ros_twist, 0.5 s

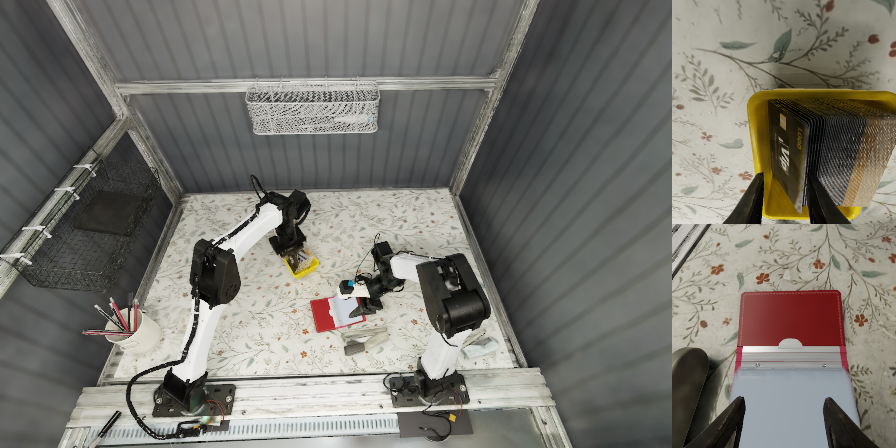R 231 -114 30, -19 71 -68, 97 22 -3, 54. L 405 74 65, 1 2 -100, 49 -87 -1, 31. Camera -137 -67 886, 63 -1 -78, -4 -100 -1

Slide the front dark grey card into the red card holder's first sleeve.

right_twist: {linear: {x: 0.002, y: -0.019, z: -0.019}, angular: {x: 0.01, y: -0.01, z: 0.01}}
right_gripper: {position: 0.055}
left_twist: {linear: {x: 0.003, y: 0.001, z: 0.002}, angular: {x: 0.01, y: -0.01, z: 0.00}}
left_gripper: {position: 0.032}
